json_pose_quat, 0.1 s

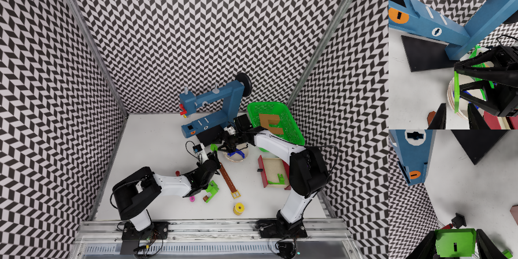R 362 -36 149, 14 75 -65, -23 -61 -75, 55. L 310 -12 155, 90 -32 -28, -8 -77 63, 25. Camera -120 72 884, 63 1 -78, -1 -100 -2
{"right": {"position": [0.362, -0.036, 0.149], "rotation": [0.418, -0.898, 0.136, -0.016], "gripper": 0.055}, "left": {"position": [0.310, -0.012, 0.155], "rotation": [0.303, 0.787, 0.148, 0.517], "gripper": 0.025}}

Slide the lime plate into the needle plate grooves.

{"right": {"gripper": 0.014}, "left": {"position": [0.320, -0.015, 0.152], "rotation": [0.301, 0.786, 0.151, 0.519], "gripper": 0.024}}
